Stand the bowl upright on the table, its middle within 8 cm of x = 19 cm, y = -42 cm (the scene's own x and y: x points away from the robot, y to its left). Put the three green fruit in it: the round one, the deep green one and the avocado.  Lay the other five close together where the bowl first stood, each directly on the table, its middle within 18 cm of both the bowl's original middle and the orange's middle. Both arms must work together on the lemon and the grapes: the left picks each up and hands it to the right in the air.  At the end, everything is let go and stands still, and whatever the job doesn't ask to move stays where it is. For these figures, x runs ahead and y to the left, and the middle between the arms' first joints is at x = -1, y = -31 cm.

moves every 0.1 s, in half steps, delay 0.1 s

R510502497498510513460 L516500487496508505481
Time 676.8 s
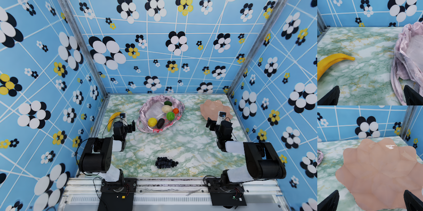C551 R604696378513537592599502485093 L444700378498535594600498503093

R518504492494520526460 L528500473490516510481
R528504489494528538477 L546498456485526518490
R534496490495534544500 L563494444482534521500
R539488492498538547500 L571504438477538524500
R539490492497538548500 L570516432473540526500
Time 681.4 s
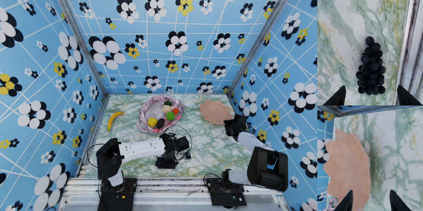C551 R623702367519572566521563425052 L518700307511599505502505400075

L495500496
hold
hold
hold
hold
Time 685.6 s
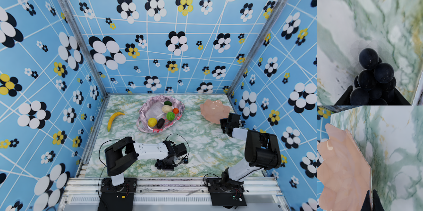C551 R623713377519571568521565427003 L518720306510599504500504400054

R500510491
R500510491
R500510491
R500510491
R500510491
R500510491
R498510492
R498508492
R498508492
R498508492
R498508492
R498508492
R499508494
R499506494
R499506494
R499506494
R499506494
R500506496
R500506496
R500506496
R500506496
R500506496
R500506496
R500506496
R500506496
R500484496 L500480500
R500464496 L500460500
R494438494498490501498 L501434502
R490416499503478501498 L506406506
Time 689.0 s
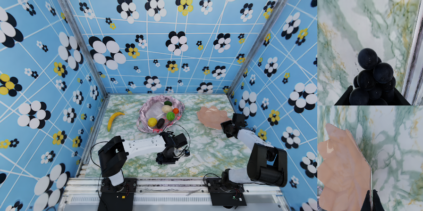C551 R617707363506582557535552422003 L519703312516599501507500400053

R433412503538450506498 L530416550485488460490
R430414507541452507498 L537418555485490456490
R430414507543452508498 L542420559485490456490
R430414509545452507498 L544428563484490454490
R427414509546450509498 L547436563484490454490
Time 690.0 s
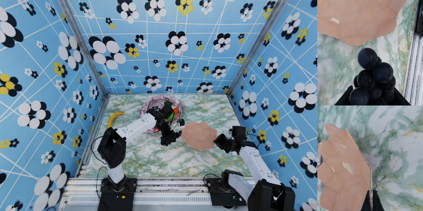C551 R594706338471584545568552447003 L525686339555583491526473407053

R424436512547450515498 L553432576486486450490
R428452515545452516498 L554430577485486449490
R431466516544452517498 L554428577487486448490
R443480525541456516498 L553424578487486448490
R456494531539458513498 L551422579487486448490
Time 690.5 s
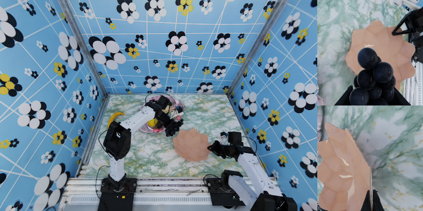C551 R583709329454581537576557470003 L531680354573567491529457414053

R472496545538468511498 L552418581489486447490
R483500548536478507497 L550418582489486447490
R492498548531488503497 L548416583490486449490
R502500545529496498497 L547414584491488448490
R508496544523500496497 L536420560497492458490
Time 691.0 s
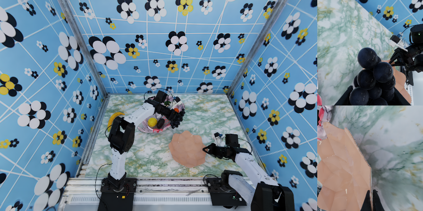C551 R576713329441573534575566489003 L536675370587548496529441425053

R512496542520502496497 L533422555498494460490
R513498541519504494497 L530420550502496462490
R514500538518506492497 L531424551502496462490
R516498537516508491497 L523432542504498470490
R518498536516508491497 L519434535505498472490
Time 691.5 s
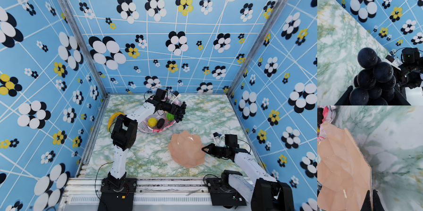C551 R575714330438570535573568493003 L540671380594534501525432432053

R518498536515508490497 L517432531508498473490
R518498536515508490497 L517432530509500475490
R519498535513508490497 L514438529510500476490
R519498535513508490497 L511446524510500481490
R518498533513508490497 L511446524510500481490
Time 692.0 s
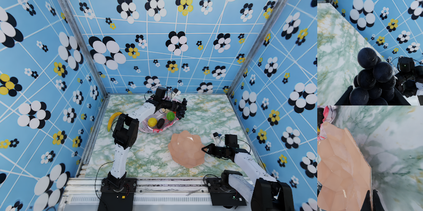C551 R575714330438570535573568494003 L542669385596527504523427435053

R519496535515510490497 L511442524510502481490
R519496535515510490497 L511444524510502481490
R519496535515510490497 L508446518511502483490
R519496535515510490497 L507448512515502485490
R519496535513510490497 L507448508516504487490
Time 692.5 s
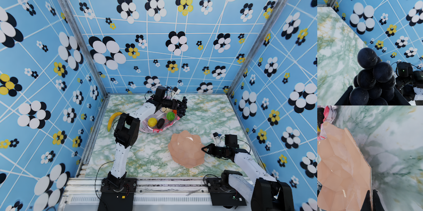C551 R575714330438570535573568494003 L543668388597523505521425438053

R519496535513510490497 L506452506514504488490
R519496535513510490497 L503454505514504488490
R519496535513510490497 L505454504515504490490
R519496535513510490497 L503458505513504490490
R519496535513510490497 L502468503510502492490
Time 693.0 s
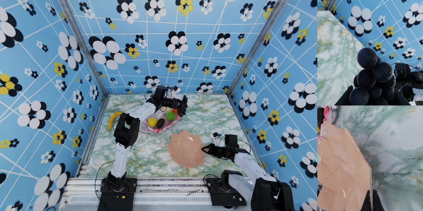C551 R575714330438570535573568494003 L543665388598520505518426435053

R519496535513510490497 L501482502507502496490
R519496535513510490497
R519496535513510490497
R519496535513510490497
R519496535513510490540
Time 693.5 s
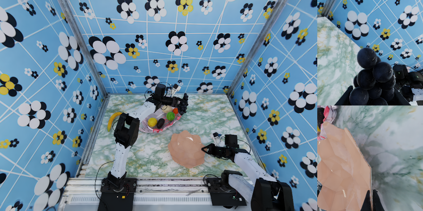C551 R575714330438570535573568494003 L544661388599517505515428433053

R519496535513510490540
R514486542517508493528
R506460561530504500500
R501454564531502503500 L498504501
R499454560531500503500
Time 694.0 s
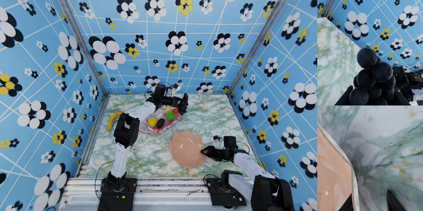C551 R578720327444577530577562485043 L544661388599517505515428432053

R498460554530500504500
R497468540523500503500
R504462520516498505500
R510450506512498505500
R516434496510494506500
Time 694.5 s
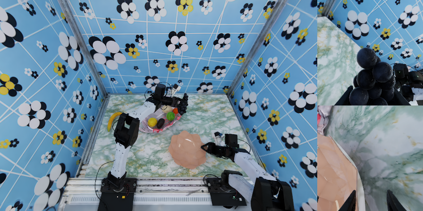C551 R579714333445573540577563491043 L543661388598517505516428432053

R515428482507490505500
R499432487508482510500
R482434496510476515500
R466440512512472518500
R460442527515472519500
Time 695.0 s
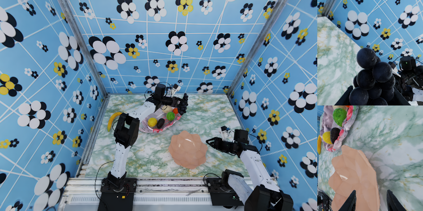C551 R583699337442567546575566499043 L543661388598517505516428432053

R455444539518474520500
R451442548521474518500
R451442557524476519540
R453442563525478520540
R454442565525480520530
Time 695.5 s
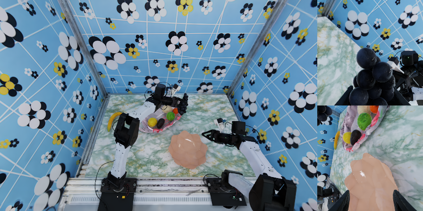C551 R575690346429557542567572516072 L543661388598517505516428432053

R452442566527480519510
R452440566527480519506
R453440567527480519500
R453442567527480519500
R454442565527480519500
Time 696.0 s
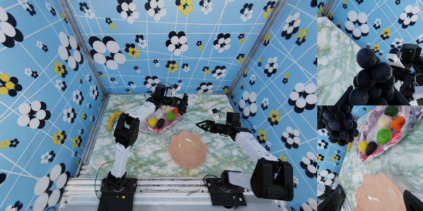C551 R567681359419544540557575532091 L543661388598517505516428432053

R465456544522484515500
R467454544522484515500
R463452548525484516500
R459452550522482515500
R463456545521484513500
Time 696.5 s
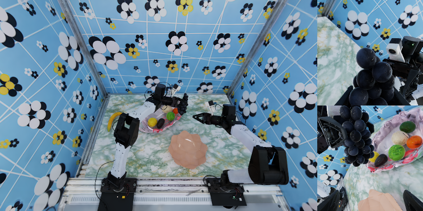C551 R560674370413532537547576545091 L543661388598517505516428432053

R473462533520486512500
R478470526517488509500
R483482514511492508500
R488488507507494505500
R492492502506496503500
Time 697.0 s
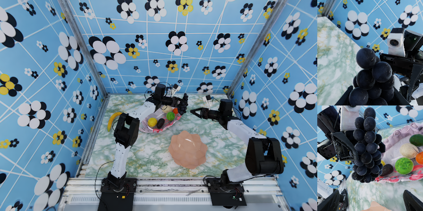C551 R556669376409524534540574554091 L543661388598517505516428432053

R494496501504496503500
R493498499
R495500498
R496502500
R497504499
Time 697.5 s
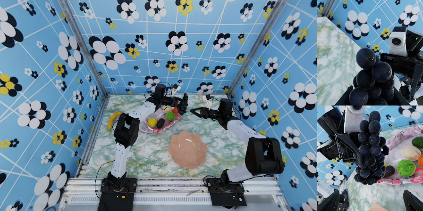C551 R555668376409523534539574556091 L543661388598517505516428432053

hold
hold
hold
hold
R483506503
R467510507
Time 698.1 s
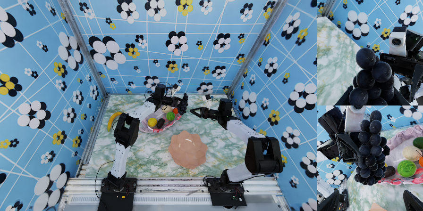C551 R555668376408522533538573556091 L543661388598517505516428432053

R454514512499500498500
R452518520
R457518526500508496500
R464510529501510497500
R479502528503510498500
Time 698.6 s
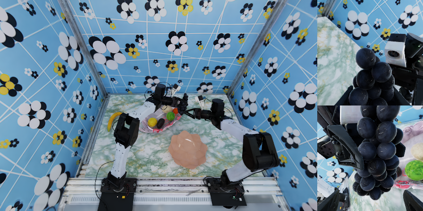C551 R544672376407523528535574557091 L543661388598517505516428432053

R484496529504510500500
R487492530506510499500
R488490527506510499500
R489492525506508499500
R490492524504508500500
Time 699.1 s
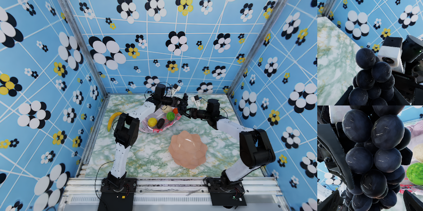C551 R540673378407523529536574556091 L543661388598517505516428432053

R492492523503508498500
R493492520503508498500
R493492520503508498500
R495494519503508498500
R496494521504508500500
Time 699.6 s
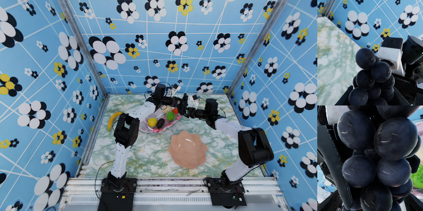C551 R537674379407524529537574556091 L543661388598517505516428432053

R497492520504508500500
R497492520504506500500
R500490516504506500500
R500490516504506500500
R502490515504506500500
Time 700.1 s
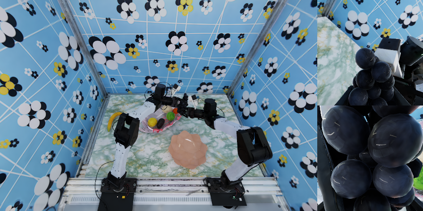C551 R536674380407524530537574556091 L543661388598517505516428432053

R502490515504506500500
R503490514504506500500
R503490514503506498500
R502492512503506498460
R503494510502504499460
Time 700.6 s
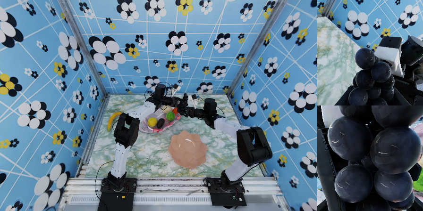C551 R536673381408523531538573556083 L543661388598517505516428432053

R502500503500502500460
R501502502500502500460
R501502502500502500460
R503502501500502500460
R502502499500500500460
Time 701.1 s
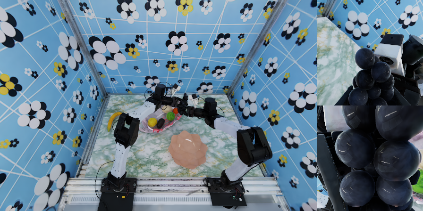C551 R536673382408523532538573556058 L543661388598517505516428432053

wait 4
L501500497500500500535
L501500497500500500535
L501500497500500500529
hold
hold
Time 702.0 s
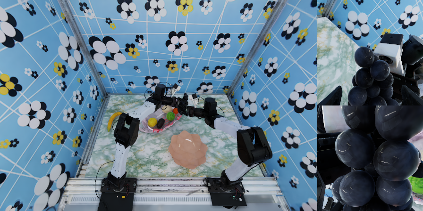C551 R536673382408523533539573556058 L543661389598517505516428432086

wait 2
R518498492 L478498498
R537492484 L458494498
R560490480498500497490 L434496496500502509500
R577484478497500495490 L415490492503506517500
R582486479490502487490 L412490482508510530500
R580498483485504481490 L418494472511516540500
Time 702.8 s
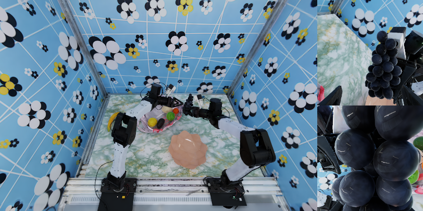C551 R547674382410526536543573553058 L534665392597523507522428434086

R577508490477506476490 L427510463511520549500
R576510492476506474490 L427544458504520557500
R578514493473508472490 L426586461494518563500
R581524494470510471490 L421618461487514567500
R582538496467510470490 L417620462486512570507
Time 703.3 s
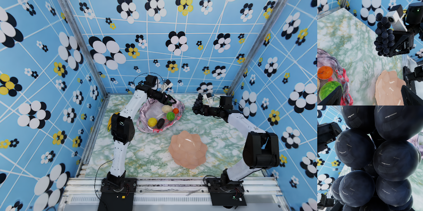C551 R564674384418542540557571542058 L523661391589546506533446422086

R584548495463510470490 L419604461490514568507
R583546493463512470490 L422586463496516566500
R583540493463512470490 L422582466497516564500
R582534491466512471490 L421586464495514565500
R583534493466512471490 L422588468495514565500
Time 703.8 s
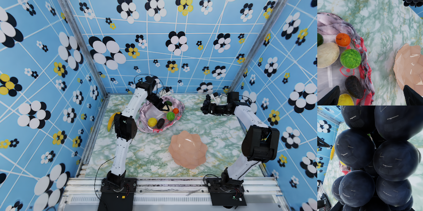C551 R581681387432562539573564524058 L512675388566575503546463420092

R582536491464512472490 L423586472496514566500
R582536491464512472490 L423586472496514566500
R584534490464512472490 L425588468493514566500
R583532488462514473490 L426590466493514566500
R585532487462514473490 L427578467494512563500
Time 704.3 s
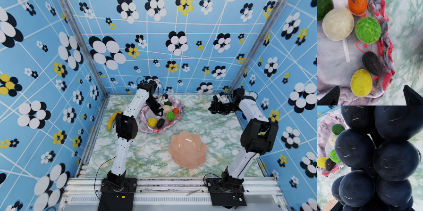C551 R599686391449579534585552507058 L501688387535593504551484416092

R584532486462514473490 L432564472497512557500
R583534484462514473490 L443540479500510546500
R582534482462514473490 L453526481501508538500
R580538483462516473490 L465506483500506525500
R579540481460516474490 L476496481498506517500
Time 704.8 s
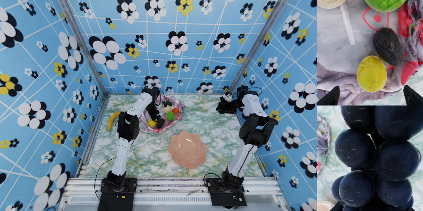C551 R616692394467591525593536492059 L493702386508600504550499413092

R575548479460516474490 L484490479496504509500
R572554478460518474490 L486488476495504507500
R563562474460520474490 L488488475492504507500
R556564473460520474490 L489488472492504507500
R536544471467518482490 L490488474494502506500
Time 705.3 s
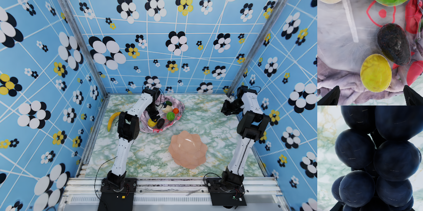C551 R630703397486598512597516479059 L491702386504600505549502413092

R525540470471516484490 L493488479495502503500
R516536471473514485490 L497492486
R511534475476514486490 L499500494
R507534476481512490490 L499504498
R499530478484508493490 L501504502
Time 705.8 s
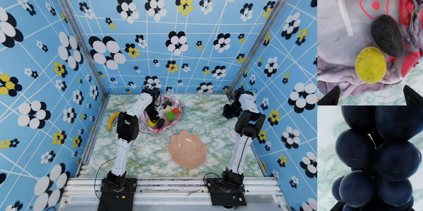C551 R636712396497600502596504471059 L490700383503600502548501412092

R494524481487506498490 L502504503
R491518480487504498490 L502504503
R490518478488502500490 L502504503
R489524476487502501490 L502504503
R488524475485502502490 L502504503
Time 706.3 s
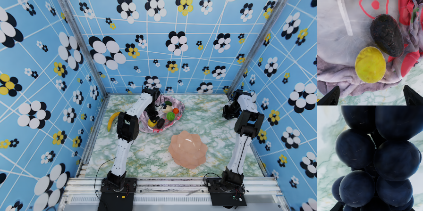C551 R637715396500600501595501469058 L490700383503600502548501412092

R490520478488502502490 L502504503
R487522477488502502490 L502504503
R488522475486502503490 L501504502
R488516475486502503490 L501504502
R487510477488502502490 L501504502
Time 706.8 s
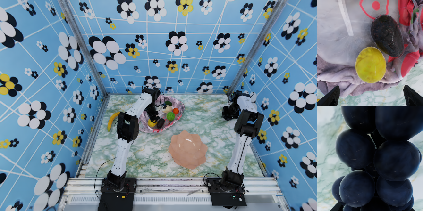C551 R637717396500600501595501469058 L490700383503600503548501412092

R486510476488502502490 L501504502
R488510475486502503490 L500506500
R487508473486502503490 L500506500
R486506476488502502490 L500506500
R489504481489502501490 L500506500
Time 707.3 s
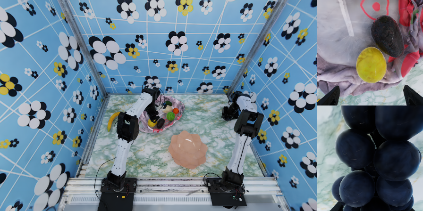C551 R637718395499600500595501469058 L490700383503600503548501412092

R494502485491502500490 L500506500
R499502489
R503500496
R504496503
R504494507
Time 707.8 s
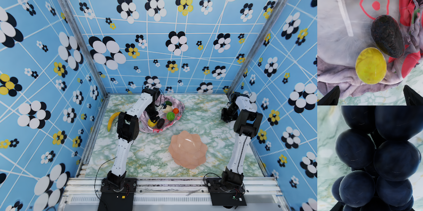C551 R635720392498600494595500468058 L490701383503600502548501412092

R505492509
R504494507
R502496503
hold
hold
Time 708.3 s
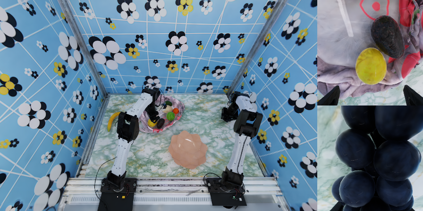C551 R635719393499600495595499468058 L490701383503600502548501412092

hold
R500500500502500499525 L503510498
R500500500502500499525 L506522499
R501500497500500500522 L505540497
L504554495
R500478500 L505556497
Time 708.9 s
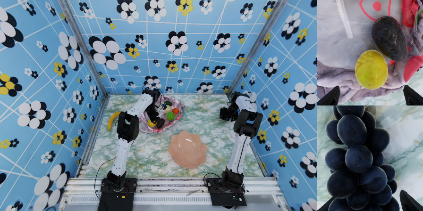C551 R635719393499600495595499468082 L490704383503600502548500412092

R500460500 L506550503
R501434502503500501500 L507540505
R501416502504500500500 L506536503
R500434496 L505522502
R497436490502498499500 L505518502
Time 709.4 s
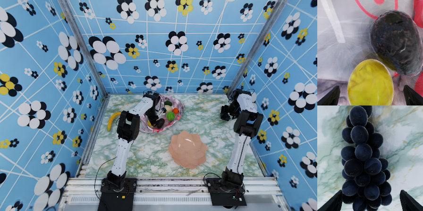C551 R636712395500600497595499468082 L490713383503600502548500412092

R497438490 L504514500
R498428497506498499500 L503516496
R500436500508500498500 L502514495
R499448494 L503512494
R499450494 L503514494
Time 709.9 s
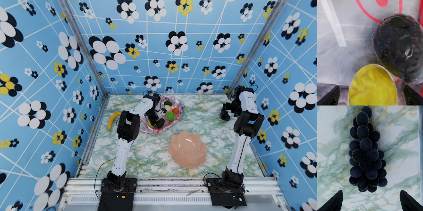C551 R636705394500600497595499468082 L491715384504600503548501412092

R502444499506500499500 L502516492
R500450500506498499500 L502516492
R500466496 L501514490
R497470495 L501514490
R498468497 L501512490
